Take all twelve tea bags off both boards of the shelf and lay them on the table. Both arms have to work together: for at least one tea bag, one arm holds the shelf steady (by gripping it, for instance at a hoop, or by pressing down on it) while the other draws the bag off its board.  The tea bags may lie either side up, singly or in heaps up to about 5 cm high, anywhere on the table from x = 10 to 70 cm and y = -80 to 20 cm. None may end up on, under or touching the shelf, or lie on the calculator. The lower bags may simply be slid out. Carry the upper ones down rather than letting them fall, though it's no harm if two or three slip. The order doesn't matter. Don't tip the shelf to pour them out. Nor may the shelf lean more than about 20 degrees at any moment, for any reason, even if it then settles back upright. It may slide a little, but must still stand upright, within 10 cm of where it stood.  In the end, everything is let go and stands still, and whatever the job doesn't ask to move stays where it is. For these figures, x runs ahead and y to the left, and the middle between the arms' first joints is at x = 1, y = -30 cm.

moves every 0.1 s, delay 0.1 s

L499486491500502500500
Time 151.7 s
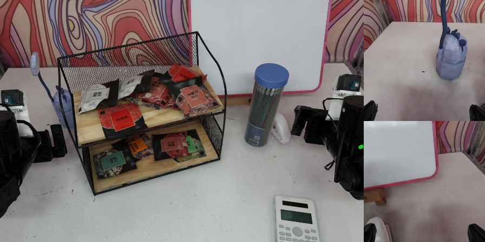C546 R578619372515533593598506482094 L418624363478540589597513519094

L497472482500503501500
L496451481500507502500
L496442485498510503500
L499444493493514503500
L504445499490517504500
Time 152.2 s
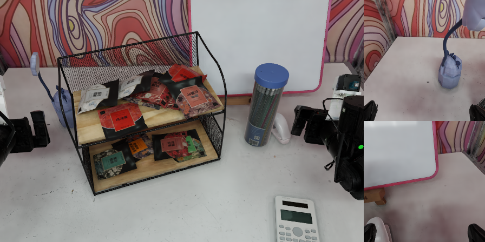C546 R578619372515533593598506482094 L415606359481534592598513516094

L511449501487519504500
L517451501486521505500
L528453500486523505500
L536455499485524506500
L548468497483525507500
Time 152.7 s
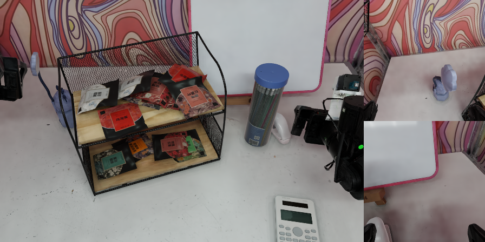C546 R578619372515533593598506482094 L418577361497538592598519495094

L558477494481525508500
L559491490482522508500
L553499489483517508500
L546504489485514508500
L527504492489508506500
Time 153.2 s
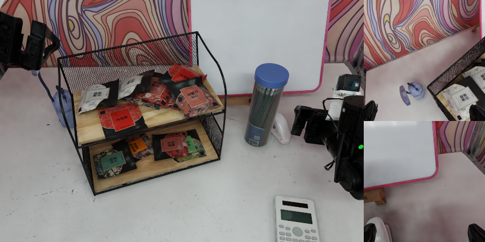C546 R578619372515533593598506482094 L437566361519552584591523465094

L526502495491506507500
L529501496491506508500
L540498498491508509500
L528499497494506507500
L525504497493505507500
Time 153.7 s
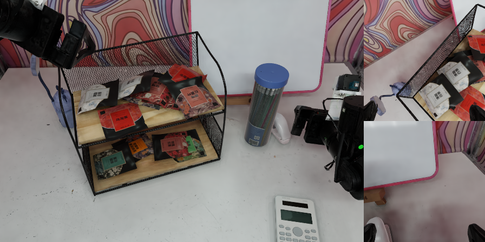C546 R578619372515533593598506482094 L454566359525564572582525449094

L527507497493506508500
L537506500492508509500
L529505499494507507500
L527507498494507507500
L528508496494508507500
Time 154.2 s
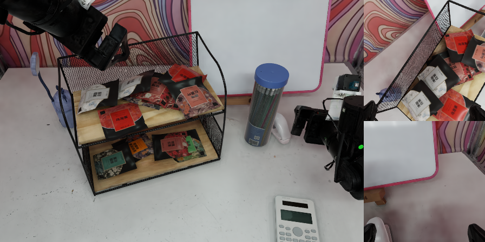C546 R578619372515533593598506482094 L467569358527573563574526438094

L537508498494510508500
L529507497495508506500
L527510497494509507500
L528510497494509507500
L538510499494512507500
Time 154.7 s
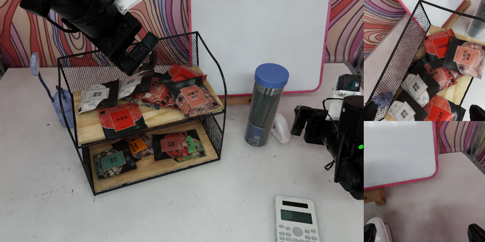C546 R578619372515533593598506482094 L478572358528579555565526429094

L530511496495510506500
L527516496494510506500
L527517496494510507500
L533516498494511506500
L529516497495510505500
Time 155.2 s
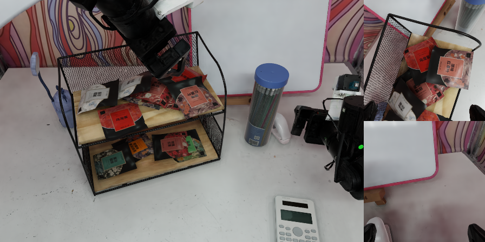C546 R578619372515533593598506482094 L491576359529583547554526420094

L520520496495508505500
L512519497496506504500
L512516499497505502500
L513514500498505502500
L513513500498505501500
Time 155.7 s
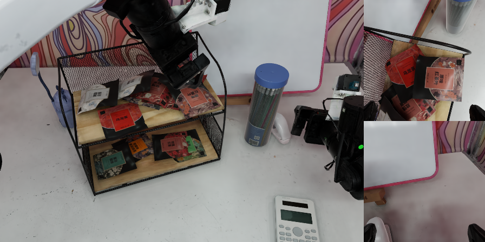C546 R578619372515533593598506482094 L497583359528587541546525415094

L513511500499505501500
L512508501499504500500
L512507502500504499500
L512507502500503499500
L512507502500503500500
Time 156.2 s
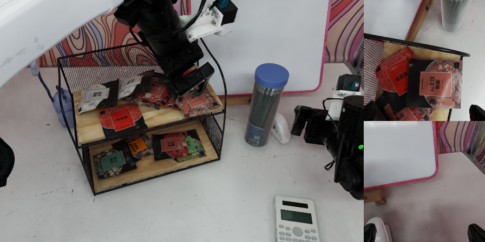C546 R578619372515533593598506482094 L499586359527588538543524413094

L510507501499503500500
L509506500
L507503500
L506500499
L506499499
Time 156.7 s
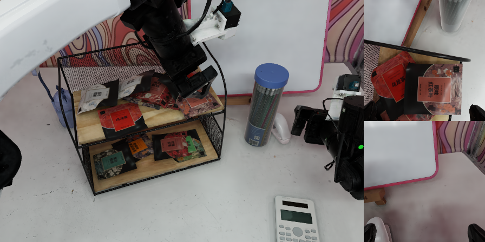C546 R578619372515533593598506482094 L500588359527589537542524412094

L506499500
L505500500
L503502499
L501503498
L500502499
hold
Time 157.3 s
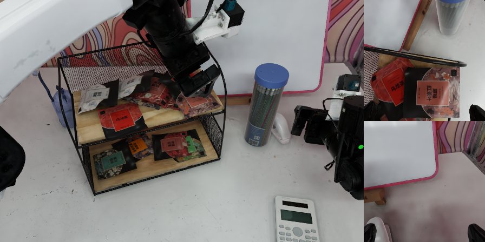C546 R578619372515533593598506482094 L502588360529588537541524412094

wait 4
L500503498
L501505498
L502508497
L503507497
L503502498502500498500
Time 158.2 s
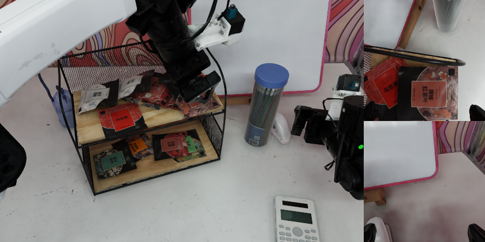C546 R578619372515533593598506482094 L502591358527590534540522411094

L502498500504500498500
L501496501504500497500
L501493501505500496500
L501491502505499496500
L501486502506499496500
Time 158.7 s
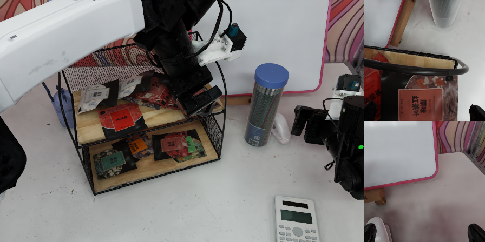C546 R578619372515533593598506482094 L502598358526591532539521410094

L501485503506499496500
L501487502505500496500
L500490502505499497500
L500491502505499497500
L499491503505499497500
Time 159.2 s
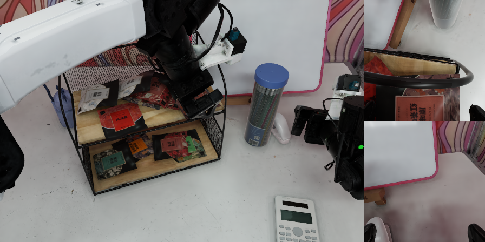C546 R578619372515533593598506482094 L503600358526591533539521410094

L499491503505499496500
L499490504505499496500
L499491504505499497500
L499494504504499497500
L498496504503499498500
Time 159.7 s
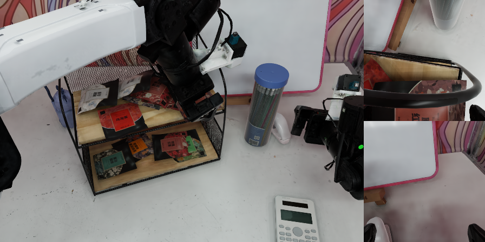C546 R578619372515533593598506482094 L504602359527590534539522411094

L498499504503499498500
L497501503
L496501503
L495500501
L495500500
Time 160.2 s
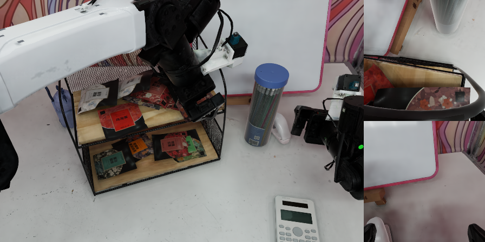C546 R578619372515533593598506482094 L505603360529588536539524411094

L494499500
L494499500
L494499500
L495499499
L496499498
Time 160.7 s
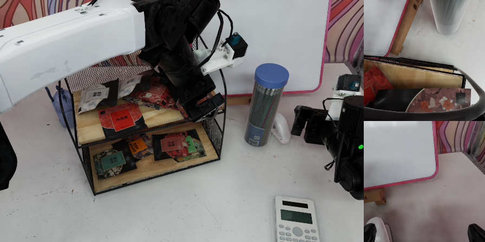C546 R578619372515533593598506482094 L505603361530588537539524411094

L496499498
L496499498
L496499498
L496499498
L497500498
L497500499
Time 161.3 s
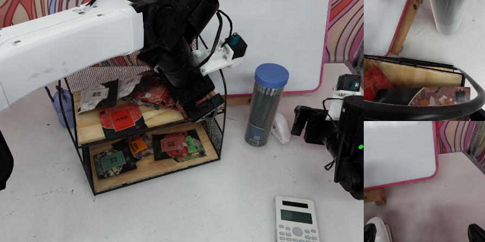C546 R578619372515533593598506482094 L505603360530588537539524411094

hold
hold
hold
L500500501500500500482
L500500501500500500482
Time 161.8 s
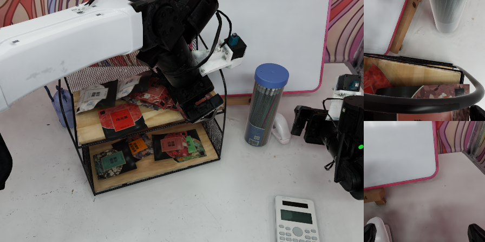C546 R578619372515533593598506482094 L504603360529588537539524411090

L500500500500500500489
L501500500500500500493
L501500500500500500493
L501500500500500500493
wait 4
R495490490499497500500 L501495499500500500504
R490480480499494500500 L500490497500500500490
R489475476499492500500 L500488497
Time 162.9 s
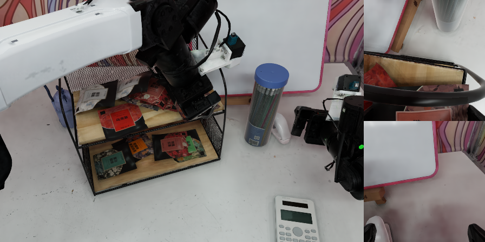C546 R578619371515534593598506482094 L503603360528589536539524411082

R478467477499486499500 L501479497501500499504
R468470478495480498500 L502470497
R460472479491475497500 L495459489502501497500
R455470482491473497500 L487455479502502497500
R456472488491474496500 L479465468501504497500
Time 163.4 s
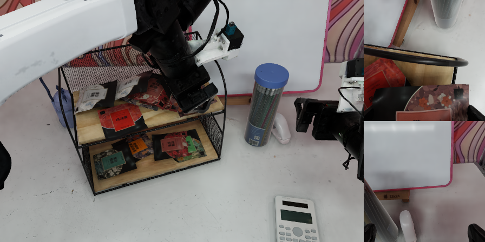C546 R570602364498532595600506499094 L501596357526590534539522411082

R458479489491476496500 L476472463501505496500
R463485489491478496500 L478484464500505496500
R465484490492480496500 L481494468500505497500
R465479491494480497500 L484500470500505497500
R464474493496481497500 L483502469500505496500
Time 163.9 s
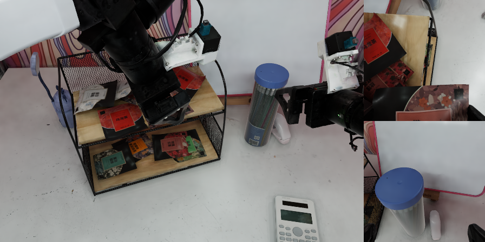C546 R556593362475540588597505525094 L489590341527592530537519409082

R473481494497485498500 L492496481503505495500
R472484495496486497500 L493496483503503493500
R469487496495485496500 L493500482501501493500
R462482497495483496500 L487507474498499493500
R471483497497486497500 L493502483500499493500
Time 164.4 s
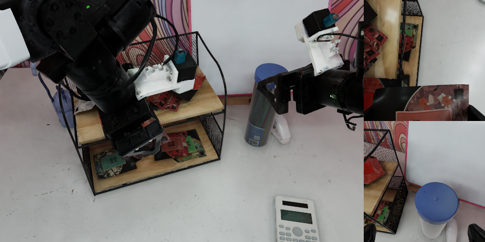C546 R544586362461545581591503542094 L480593328527593525536514408082

R470484497497487496500 L492502485501500493500
R467486497496486495500 L491506484501501493500
R458482499496484494500 L485512478500502494500
R469485498497488496500 L492506485501502494500
R470487498497488496500 L492508489502503493500
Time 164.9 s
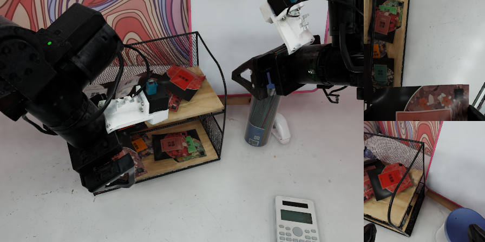C546 R531579363450549571582501557094 L471598317528594520537509408082

R467489498496488495500 L490514490503503493500
R458486501496486494500 L483523486502503494500
R467489499497488495500 L491513492503504494500
R469492497497488494500 L496509499505504493500
R467494496497487494500 L498511502505504492500
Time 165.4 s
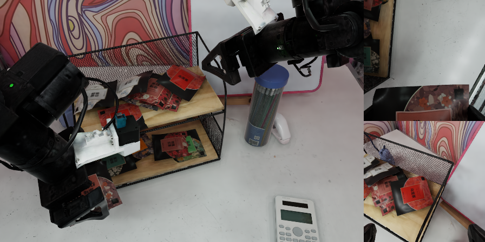C546 R517575365444555562574499568094 L462605309530594518538505408082

R459491499497485494500 L493517499504503493500
R453496497497482494500 L492519499505503493500
R454501496497481494500 L492519501506503492500
R459504494497482494500 L494517503506504492500
R459507493498481494500 L494518504506504492500
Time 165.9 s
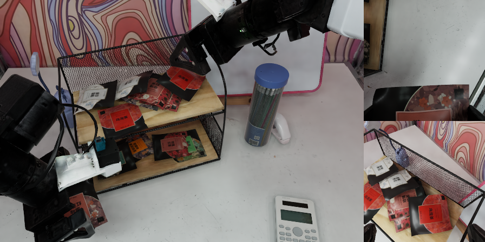C546 R501573367438560550560496580094 L455615305532593517540503409082

R458507492498480495500 L495519505506504493500
R461507492498481496500 L496519504506504493500
R459510492498480496500 L496520505506504493500
R459513491498480495500 L495521506507504493500
R462512491498481496500 L496520507507504493500
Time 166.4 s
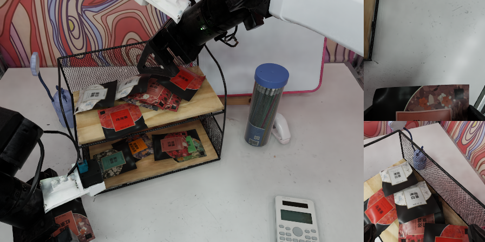C546 R484576368432564535542494591094 L449625303535592517542501409082

R462517490498481496500 L497523507507505493500
R466519489497482496500 L498523509508505493500
R470518491498484496500 L499521509508505494500
R477521490497486497500 L502517510508505495500
R483521489497489497500 L505513511508505495500
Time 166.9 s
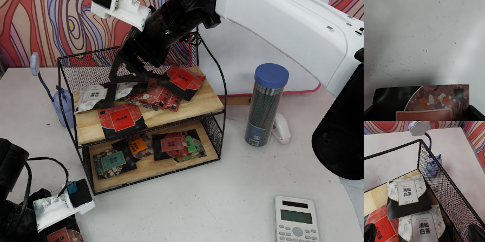C546 R469581369429567523523492597094 L444636301538591517543499410082

R488519490497491498500 L506511511507505495500
R488515492498493499500 L505509511507504496500
R489512493498494500500 L505506511506504496500
R489509494499494500500 L505505510506503496500
R489508495499494501500 L505504509506503496500
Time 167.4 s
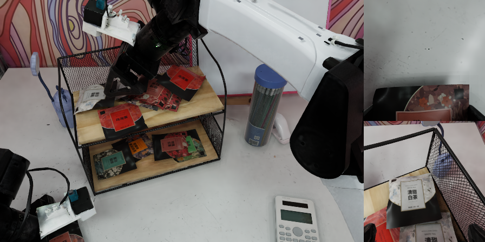C546 R466588368430570517517493598094 L444641302539590518542500409082

R490508495499495501500 L505505507505503497500
R491509493498495500500 L504505507505503497500
R491508494498495500500 L504504507504503497500
R491508494498495500500 L504502507505503497500
R494507494498496500500 L505500507505503497500
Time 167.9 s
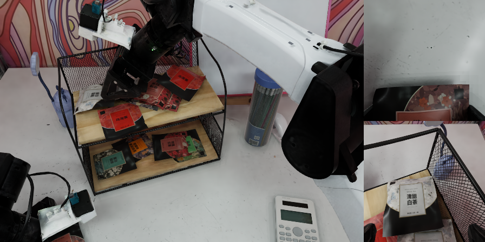C546 R464590369430570516515492599094 L444644302540590519542501409082

R496505492498497500500 L505499506504503497500
R496502492498497500500 L505499506504503497500
R496503492498497500500 L505498506504503497500
R497501493498497501500 L504499505503502497500
R497501494498497501500 L503499503502501498500
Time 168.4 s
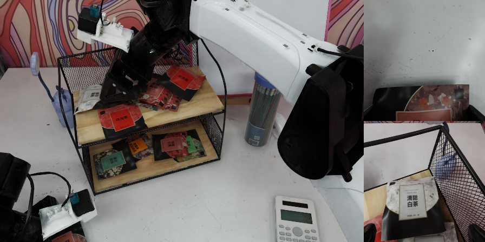C546 R463591368430570514513493599094 L444644304541589521540502409082

R499501496 L502500501
R500502497
R500502499
hold
hold
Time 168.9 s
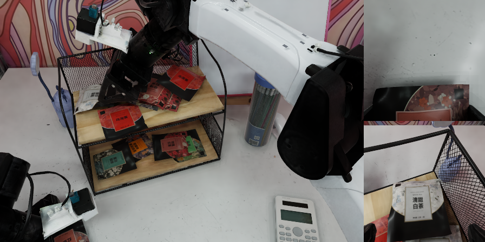C546 R462591367429569512511494599094 L445644304543588522540503408082

hold
hold
R498503500502500499500 L499500499500500500514
R496504499504500499500 L499500499500500500513
R494506498506500499500 L500500499500500500509
R494506499508500500500
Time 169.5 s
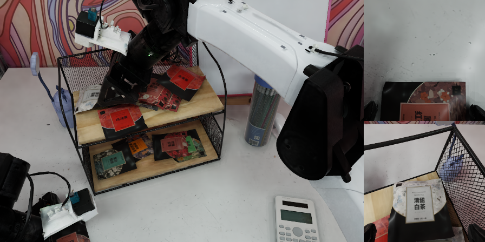C546 R461594366430570510510495599094 L445644304543588522540503408094

R496494501509500501500
R498481505510501504500
R499484506509502503500
R500488506507502502500
R500491506507502502500
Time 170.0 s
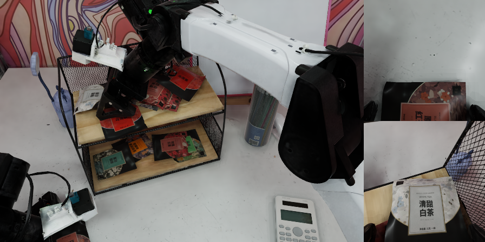C546 R459599365430571511508493599094 L445644304543588522540503408094

R500491506506502501500
R500495505505502501500
R500498505505502500500
R500501505505502500500
R500500500500500500500
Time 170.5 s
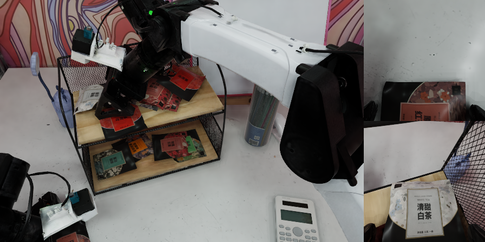C546 R458599365429569512508491599094 L445644304543588522540503408094

hold
hold
hold
hold
R500500501501500500473
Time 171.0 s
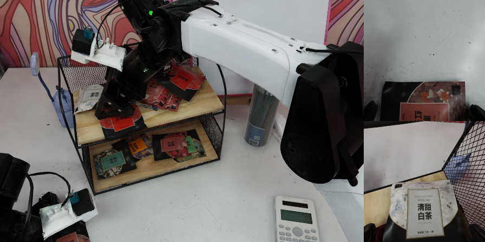C546 R458599365429569511508491599094 L445644304543588522540503408094

R499500501501500500473
R499500501501500500485
R499500501501500500494
R499499501501500500494
R499499501501500500494
R500500501500500500504
